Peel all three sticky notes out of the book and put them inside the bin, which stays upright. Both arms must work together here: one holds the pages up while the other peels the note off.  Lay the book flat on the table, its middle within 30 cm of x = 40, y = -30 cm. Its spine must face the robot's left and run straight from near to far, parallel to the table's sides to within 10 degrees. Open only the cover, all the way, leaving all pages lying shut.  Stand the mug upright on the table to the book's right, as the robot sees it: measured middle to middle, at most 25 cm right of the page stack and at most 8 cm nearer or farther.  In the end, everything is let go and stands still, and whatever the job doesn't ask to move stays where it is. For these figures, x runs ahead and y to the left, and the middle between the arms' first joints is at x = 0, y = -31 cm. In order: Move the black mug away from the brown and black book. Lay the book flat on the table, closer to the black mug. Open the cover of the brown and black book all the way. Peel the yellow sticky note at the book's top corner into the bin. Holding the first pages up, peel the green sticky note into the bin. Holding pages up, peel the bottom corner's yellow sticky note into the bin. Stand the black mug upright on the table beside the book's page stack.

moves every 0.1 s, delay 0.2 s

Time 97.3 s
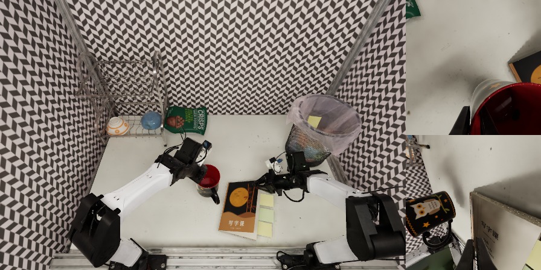C551 R549701347420558518556582485002 L496686357534583545580501439010

R498501504 L430498493496477501491
R495501509500498500499 L429505492495476501491
R489503521500496500499 L430509490495477502491
R482505532500494500499 L431508491495477501491
R477506538500492500499 L432506492496477501491
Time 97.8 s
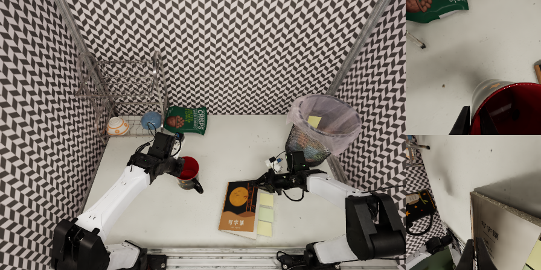C551 R549700349421558518556581485002 L472679360522582553592500462010

R475506539499491500499 L434505493497477501491
R475506539499491500499 L436506492497478500491
R476506537499491500499 L437507492497479500491
R476507535499490500499 L437507492497479500491
R475507535498490500499 L440507493497480499491
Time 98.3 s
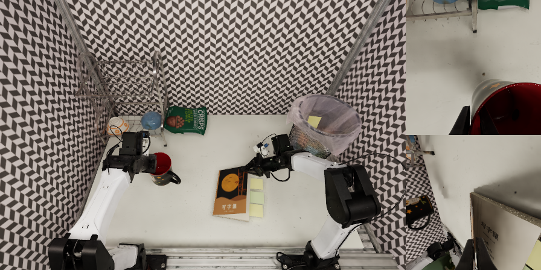C551 R540701367420558512557581490002 L443679362503582557600500495010

R475508534498489500499 L453512494497484499491
R476508531498489500499 L464516497497488499491
R479509524498490501499 L482523500499495499491
R482509518497491501499 L493530501
R488509510497493501499 L501533499
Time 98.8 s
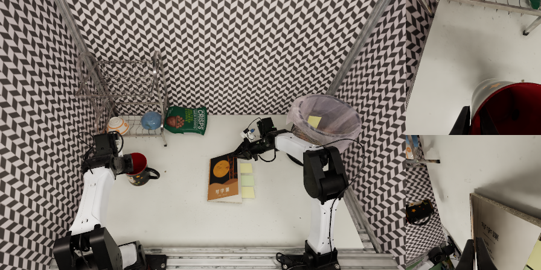C551 R530700385419558504558581496002 L420682360487584553598501522010

R491509505497494501499 L503531499
R493511498497495501499 L502522500
R493512495497496501499 L502516502
R493512494497496501499 L502514501
R493512494497496501499 L502514500
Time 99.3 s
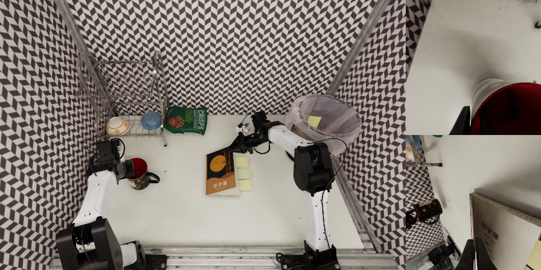C551 R527700391419559501559581499002 L419691360487584552597501522010

R493512494497496501499 L502515498
R494512494497497501499 L503514497
R494512493497497501499 L503513496
R495512493497497501499 L503513496
R495512494497497501499 L503511496
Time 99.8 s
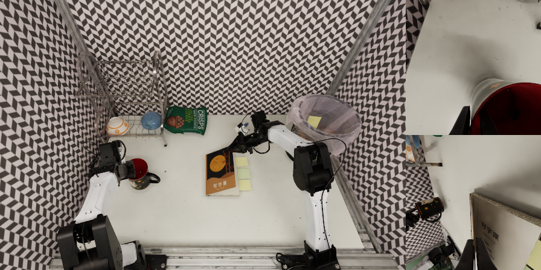C551 R526700391419559500559581499002 L419694361487583554597501522010

R496511494498497500499 L503510496
R497510494 L503509496
R499508495 L503509496
R500507496 L503509496
R502507497 L503508496
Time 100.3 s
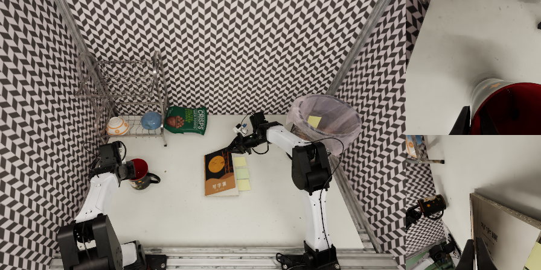C551 R525701390417556498556583501002 L419695361487583554597501522010

R503506498498501498499 L502505497
R503506498498501498499 L501502499
R503506498498501498499
R503506498
R503506498
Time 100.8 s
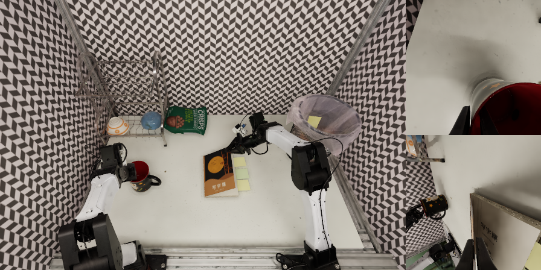C551 R524701390417556497556583501002 L420697360488584553598500522010

R503506498
R503506498
R503506498
R503506498
R503506498498501498499 L500500499500500500514
R503506498498501498499 L500500499500500500514
R503505498498501498499 L499500499500500500511
R503505498498501498499 L500503495
R503506498498501498499 L500504493496499500500
R503506498498501498499 L500504493496499500500
R503506498498501498499 L500503493496499500512
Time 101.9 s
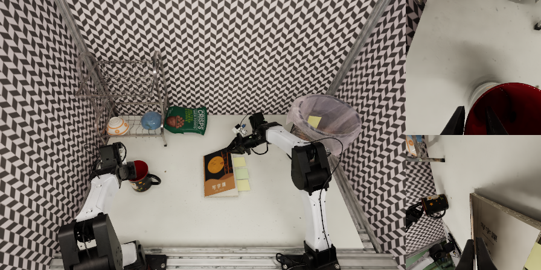C551 R524701390417555497555583501002 L420696362489582556598499521022

R503505498498501498499 L500501494497499500512
R503505498498501497499 L501484492498499501512
R503505498498501497499 L503468490499499501507
R503505499498501498499 L519460489502502504506
R503505498498501498499 L535463488504505508500
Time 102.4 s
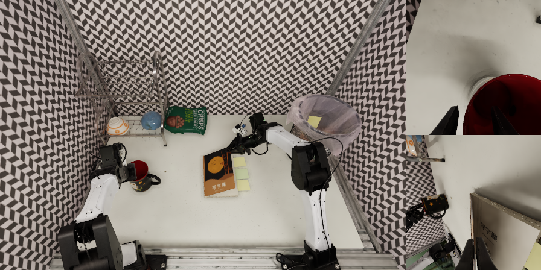C551 R524701390417555497555583501002 L420695360489584553598499521038

R503505499498501498499 L553479485503508510500
R503505498498501498499 L558489484502507512500
R503505498498501498499 L553501482502506515500
R503505498498501498499 L548508482503505518500
R503505498498501498499 L543512482506504520500
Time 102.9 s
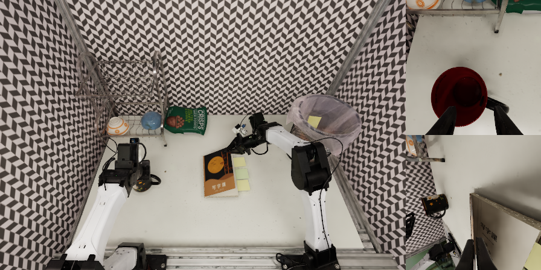C551 R524701390417555497555583501002 L444681356492577563600509503042

R503505498498501498499 L541511485509504521500
R503505499498501498499 L543511486512505522500
R503505499498501498499 L547509490514506522500
R503505499498501498499 L554510489516508523500
R503505499498501498499 L558509489518509524500
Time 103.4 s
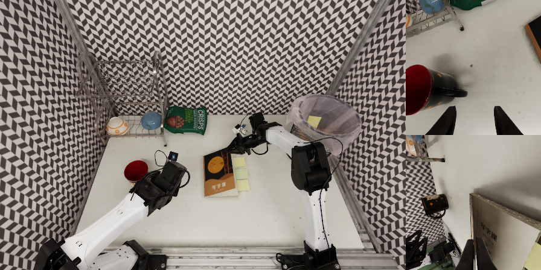C551 R524701390417555497555583501002 L466686347488571570594531484042

R503505498498501498499 L562507489520511523500
R503505498498501498499 L566502491521512522500
R503505498498501498499 L571497492522513520500
R503505498498501498499 L574497490522515520500
R503505499498501498499 L571500489520515520500
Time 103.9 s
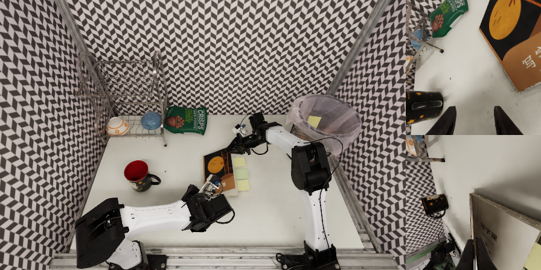C551 R524702390417555497555583501002 L497695338488554583569565468042

R503505499498501498499 L569502489519516522500
R503505499498501498499 L557502497516512517500
R503505499498501498499 L547504504513508513500
R503505498498501498499 L530502509510504508500
R503505499498501498499 L522501510508501506500
